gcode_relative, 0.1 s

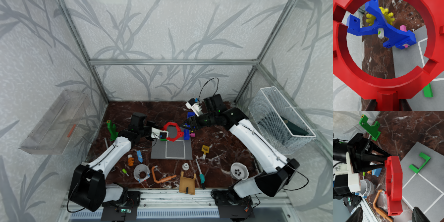R 289 -45 307, 23 73 -65, 60 -63 -49, 58. L 325 87 200, 44 -73 -53, -70 10 -71, 22. Camera -111 61 894, 64 -1 -77, -1 -100 0

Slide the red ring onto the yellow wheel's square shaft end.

T1 G91 G1 X-0.1 Y0.3 Z-0.5 A0.0 B0.0 C0.0 S57.9
T2 G91 G1 X-2.1 Y-3.1 Z-0.4 A-0.3 B-0.7 C-0.7 S0.0
